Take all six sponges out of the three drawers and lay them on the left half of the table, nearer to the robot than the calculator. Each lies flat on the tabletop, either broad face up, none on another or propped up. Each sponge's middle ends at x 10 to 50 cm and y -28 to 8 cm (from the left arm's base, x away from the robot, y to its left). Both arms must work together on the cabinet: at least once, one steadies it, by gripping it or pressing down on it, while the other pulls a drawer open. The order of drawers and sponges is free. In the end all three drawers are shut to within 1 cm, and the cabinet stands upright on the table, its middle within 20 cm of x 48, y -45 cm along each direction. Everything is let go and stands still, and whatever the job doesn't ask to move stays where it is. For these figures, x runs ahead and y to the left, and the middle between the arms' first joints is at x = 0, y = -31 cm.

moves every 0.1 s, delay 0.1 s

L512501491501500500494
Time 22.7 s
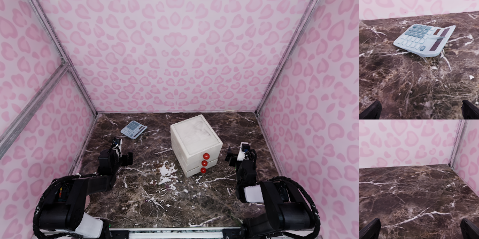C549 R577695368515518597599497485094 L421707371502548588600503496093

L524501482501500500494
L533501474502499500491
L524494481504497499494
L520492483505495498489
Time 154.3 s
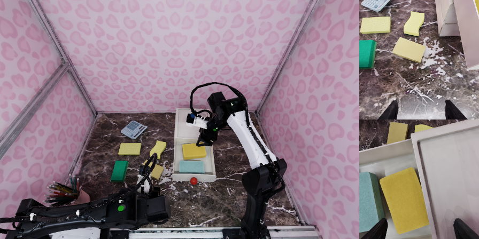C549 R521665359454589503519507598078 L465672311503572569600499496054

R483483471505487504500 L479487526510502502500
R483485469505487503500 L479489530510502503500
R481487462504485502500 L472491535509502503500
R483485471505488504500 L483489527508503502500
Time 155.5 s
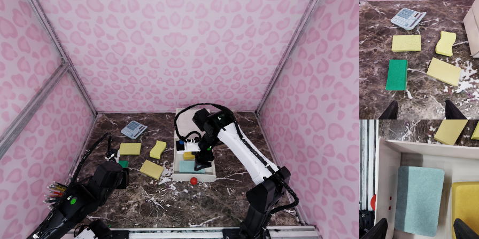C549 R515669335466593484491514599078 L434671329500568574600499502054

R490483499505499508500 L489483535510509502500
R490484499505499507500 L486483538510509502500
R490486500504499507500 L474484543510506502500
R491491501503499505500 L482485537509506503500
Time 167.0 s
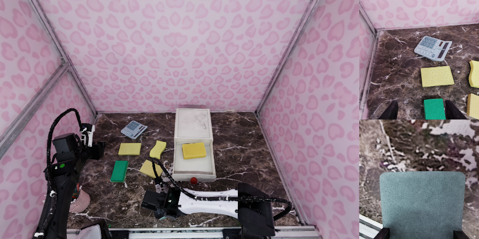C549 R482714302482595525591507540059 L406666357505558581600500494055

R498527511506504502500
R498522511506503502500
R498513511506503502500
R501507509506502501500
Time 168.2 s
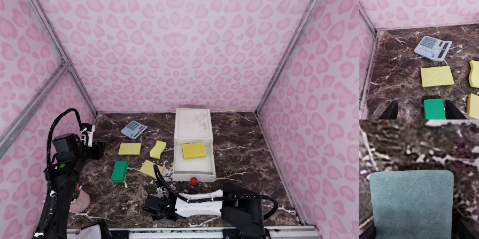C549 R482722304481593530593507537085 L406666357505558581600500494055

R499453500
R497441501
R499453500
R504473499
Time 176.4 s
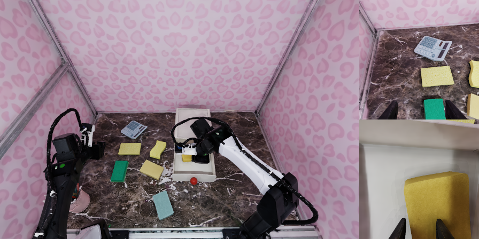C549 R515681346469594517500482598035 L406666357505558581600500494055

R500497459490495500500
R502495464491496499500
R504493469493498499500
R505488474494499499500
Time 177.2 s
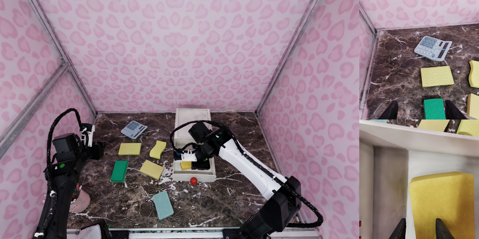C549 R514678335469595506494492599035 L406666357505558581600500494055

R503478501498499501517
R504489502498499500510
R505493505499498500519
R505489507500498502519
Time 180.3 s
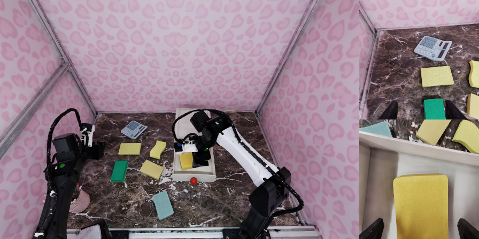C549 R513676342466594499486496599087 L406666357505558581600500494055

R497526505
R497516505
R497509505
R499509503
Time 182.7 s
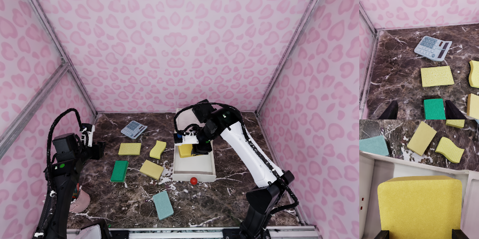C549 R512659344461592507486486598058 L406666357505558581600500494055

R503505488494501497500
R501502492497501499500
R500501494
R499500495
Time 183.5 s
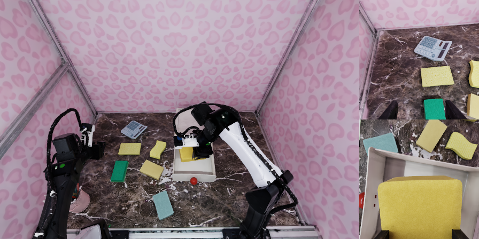C549 R513661341464593502486493599058 L406666357505558581600500494055

R501497499
R501497499
R500497499
R500497499
R500498500
hold
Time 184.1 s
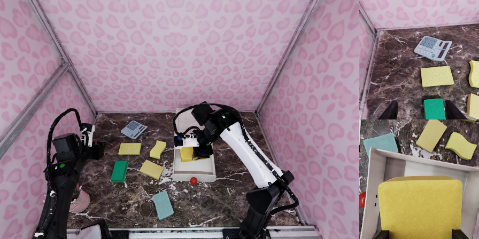C549 R513660341463593502486492599058 L406666357505558581600500494055

hold
hold
R485499498500502502500
R470497494500504505500
R458496492501506507500
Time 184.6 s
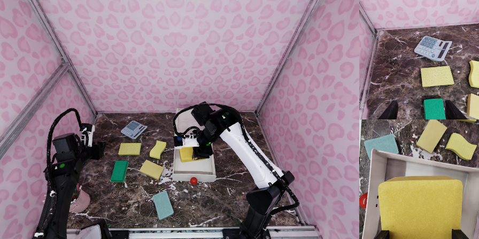C549 R510660339463593502487493599058 L406666357505558581600500494055

R466497497501507506500
R466497500501509507500
R464496502502510508500
R456495499502511509500
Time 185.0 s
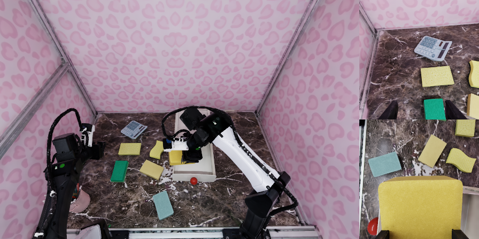C549 R499659335457590503492493599058 L406666357505558581600500494055

R465496501502509507500
R465495504503510507500
R463497506503511507500
R455497504503512508500
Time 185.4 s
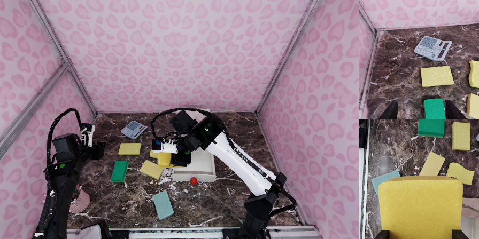C549 R489657332451587506498492600058 L406666357505558581600500494055

R463500506503510506500
R461502509502511506500
R458502510503512506500
R450500508503512507500
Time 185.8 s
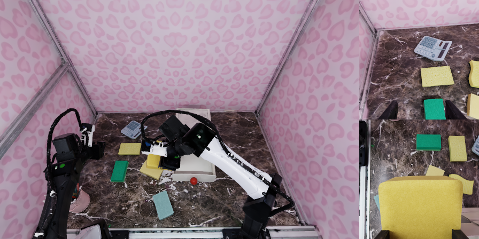C549 R479656329447584509505492600057 L406666357505558581600500494055

R459497508504510507500
R459494510504511508500
R458492510505512509500
R449492508505512510500
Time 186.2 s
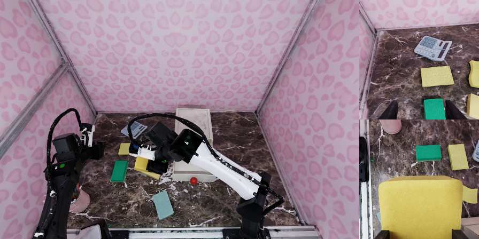C549 R467656327443581514513492599057 L406666357505558581600500494055

R458495508504510508500
R458500509504511508500
R457503510503513507500
R450505508504514508500
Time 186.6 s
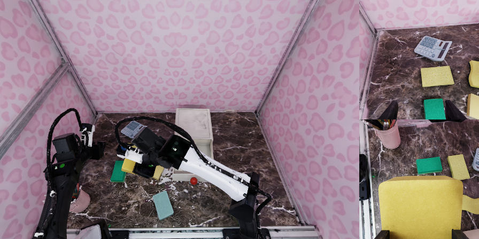C549 R457657324440578517519493598057 L406666357505558581600500494055

R457518507502513505500
R470531509500513500500
R480540513499513497500
R487547515499512494500
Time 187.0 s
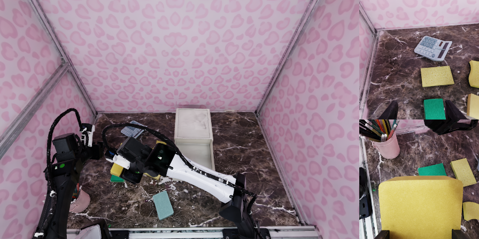C549 R447662322440578521527494596057 L406666357505558581600500494055

R491554513498511492500
R494555511498510492500
R493540510500508495500
R494539510500507495500
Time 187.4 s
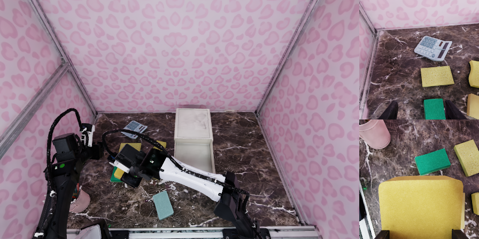C549 R447678323451585521535497594057 L406666357505558581600500494055

R493540510500507494500
R494549509499508492500
R495544509499507493500
R497547508499507492500
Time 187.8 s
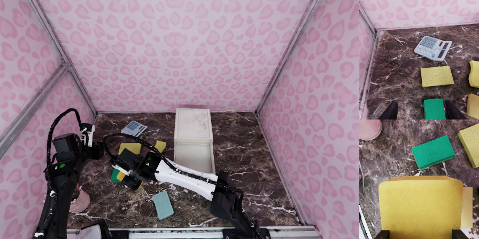C549 R447686324456588520538498592057 L406666357505558581600500494055

R497546508499507492500
R498551509498507491500
R498544508499506493500
R499545508500506493500
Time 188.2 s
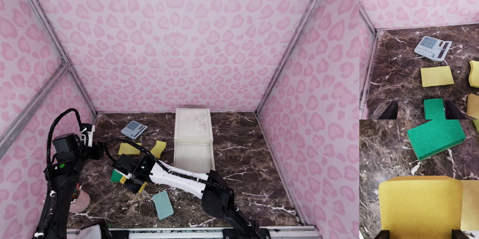C549 R447698323465592518542499591057 L406666357505558581600500494055

R499545509500506494500
R499549509500506494500
R499553509501505494500
R500551509502504495500
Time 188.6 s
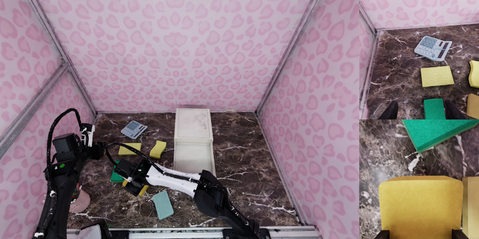C549 R448709323470594516545499589057 L406666357505558581600500494055

R498542510503503498500
R496534511504502500500
R496525511504502500500
R496518511504502500500
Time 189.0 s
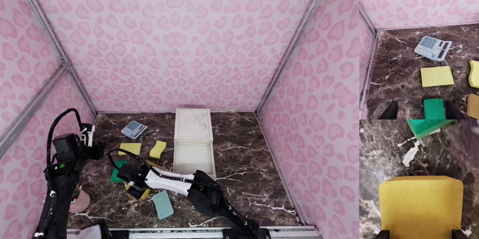C549 R448719323473595515546499589057 L406666357505558581600500494055

R497515511504502500526
R499515510503502499526
R500515510503502498517
R500513510503502498500
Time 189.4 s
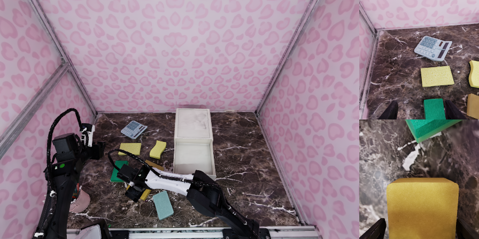C549 R447720323472595515546499589082 L406666357505558581600500494055

R501512509503502498500
R500507507
R499485505
R499469503
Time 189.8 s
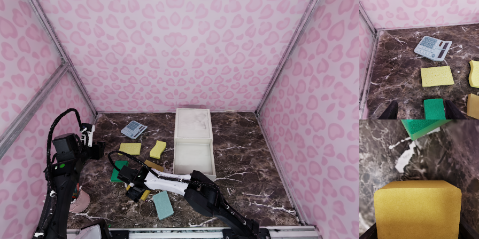C549 R448723324474595518547497588082 L406666357505558581600500494055

R499454502
R500446501
R505461498
R509478496498500497500
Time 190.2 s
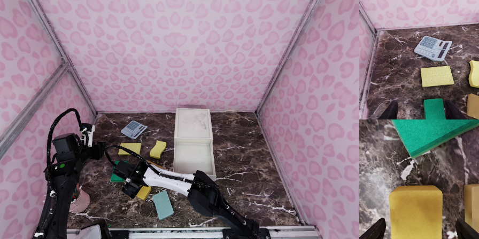C549 R444710326470593520547496588082 L406666357505558581600500494055

R512492495498500496500
R509493496
R505491498
R503491498
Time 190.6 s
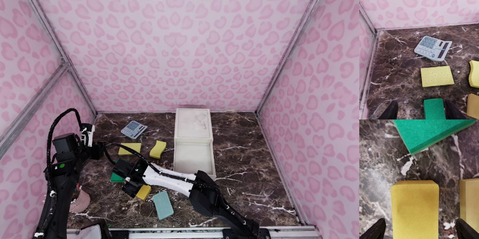C549 R447710326474595519547495588082 L406666357505558581600500494055

R502490499
R500490499
R499489501
R498490501
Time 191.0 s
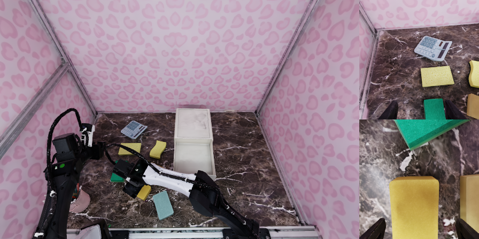C549 R448710325476595518547495588082 L406666357505558581600500494055

R498490501
R498491500
R498494500
R499498500
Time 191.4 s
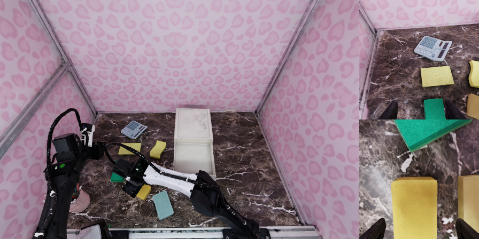C549 R447708325474595519547496588082 L406666357505558581600500494055

hold
R499502499
R499502499
R499502499
R500502500
R499502500
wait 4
R500502500
R500502500
R500503500
R512497493501498499494
R524491486502496499494
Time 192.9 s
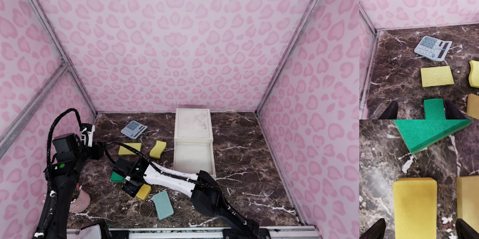C549 R447707325473595519547496588081 L406666357505558581600500494055

R536485480504495498489
R525480484505495500489
R521476484507494502489
R523482481507492500489
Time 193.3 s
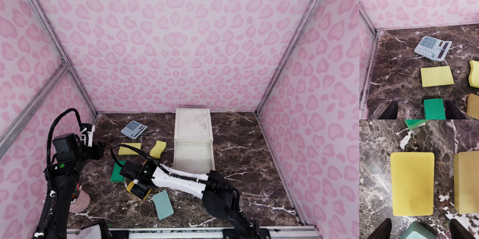C549 R457702321473594520546495589065 L406666357505558581600500494055

R535487476506492497489
R526489482506493497489
R526486484506493498489
R529487483507493498489
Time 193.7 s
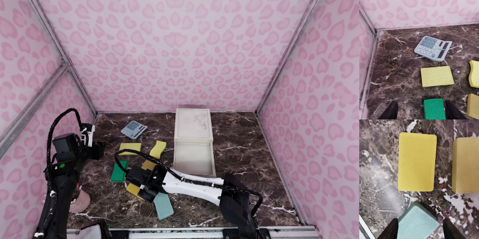C549 R465698315473594521541491591051 L406666357505558581600500494055

R538488478507492496489
R529489482506493497489
R529488485506493497489
R535491486506493495489
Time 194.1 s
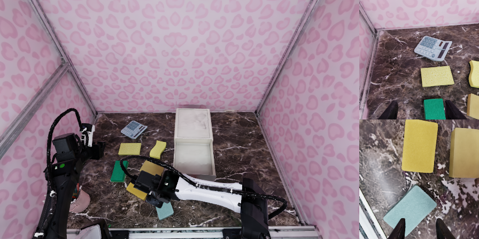C549 R474693310471593524537488592035 L406666357505558581600500494055

R544493482506492494489
R535493485505493495489
R536492487506493495489
R539495490506493494490
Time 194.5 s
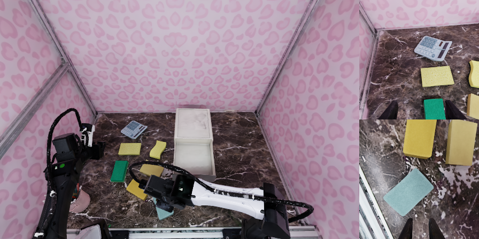C549 R484687306469591527532484593016 L406666357505558581600500494055

R548497488506493492492
R538497491505494493495
R539496493505494494500
R542499494505493493500
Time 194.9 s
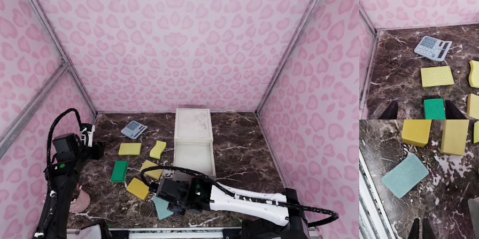C549 R494683303469591529529480594005 L406666357505558581600500494055

R551500494505493492500
R540499496504494492500
R536500510504495493500
R534504522503495492500
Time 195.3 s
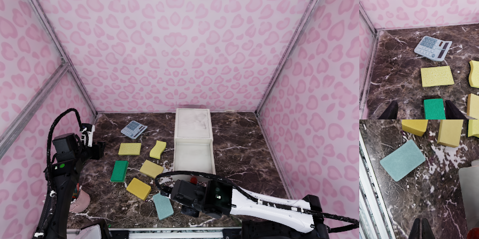C549 R504680302468590531524477594005 L406666357505558581600500494055

R529508520502496492500
R520508523501494494500
R510509527501493496500
R506510528500494496500
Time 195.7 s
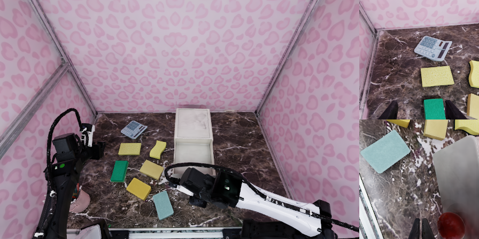C549 R511678310470589533524473593005 L406666357505558581600500494055

R502510532501493499500
R499509536501492501500
R498505543502492504500
R496504532503493503500
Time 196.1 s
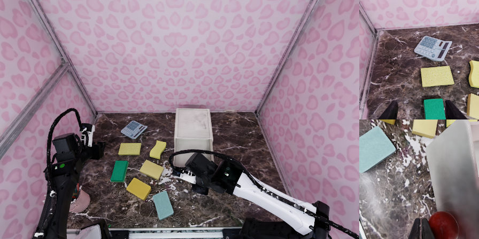C549 R514680322470590532524475594004 L406666357505558581600500494055

R493502532503492504500
R493500536504492506500
R494500544503492507500
R494500536504494505500
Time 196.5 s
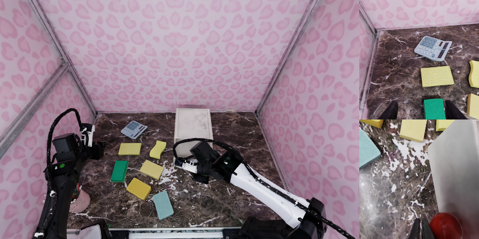C549 R515681334464588532523475594004 L406666357505558581600500494055

R493499535504493505500
R493498537503493504500
R494499544503493505500
R495500536503495503500
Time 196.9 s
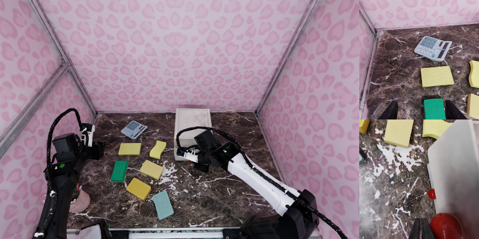C549 R514681344461586532522475594004 L406666357505558581600500494055

R495500528503495502500
R495500522502495501500
R496501523501496501500
R498503523501497500500
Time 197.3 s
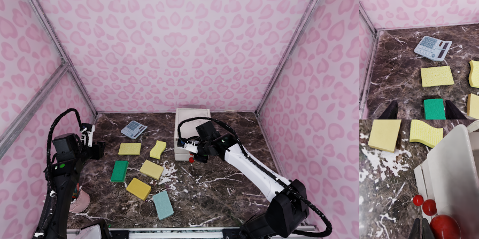C549 R514680354458585533521474594004 L406666357505558581600500494055

R498504515500497500500
R498504508500497500500
R499504506
R499504506
